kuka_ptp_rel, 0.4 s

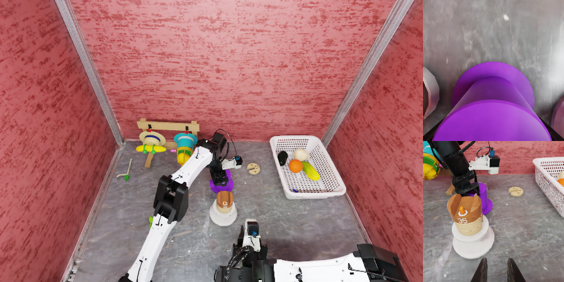R joints 85 87 52 -43 71 78, 182 -52 171, 95 -1 -31, -1 -100 1, 16. L joints -27 149 142 -70 15 48, 468 16 62, 8 -33 -94, -98 -22 -1, 76. Camera -97 72 888, 69 0 -72, 1 -100 2

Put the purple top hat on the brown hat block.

R: GRIP(15.7)
L: PTP_REL {A1 -0.14, A2 -5.15, A3 -2.00, A4 -0.02, A5 0.02, A6 -1.89}
L: GRIP(64.4)
